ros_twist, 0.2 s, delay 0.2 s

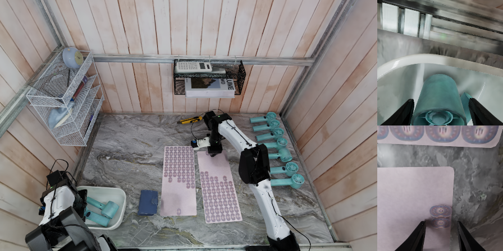R 467 -109 18, 0 4 -100, 100 6 0, 46. L 170 462 45, 7 17 -98, 98 18 10, 71. Camera -93 48 896, 64 -3 -76, -2 -100 3

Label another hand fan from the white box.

right_twist: {linear: {x: -0.001, y: -0.003, z: -0.015}, angular: {x: 0.00, y: 0.04, z: 0.00}}
right_gripper: {position: 0.046}
left_twist: {linear: {x: 0.000, y: 0.000, z: 0.000}, angular: {x: 0.00, y: 0.00, z: 0.00}}
left_gripper: {position: 0.070}
